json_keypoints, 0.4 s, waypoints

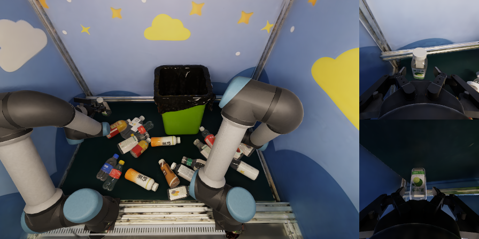R 606 -439 95, 74 -20 -64, 26 96 0, 80. L 609 479 116, 80 -15 -58, -18 -98 0, 80. Camera -130 -64 880, 64 -1 -77, 0 -100 1
{"right": {"points": [516.9, -414.2, 172.1, 592.6, -486.9, 95.3, 619.0, -390.1, 95.2]}, "left": {"points": [512.7, 497.3, 185.3, 599.9, 430.3, 116.2, 618.0, 528.2, 115.7]}}

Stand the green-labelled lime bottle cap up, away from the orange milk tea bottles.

{"done": true}
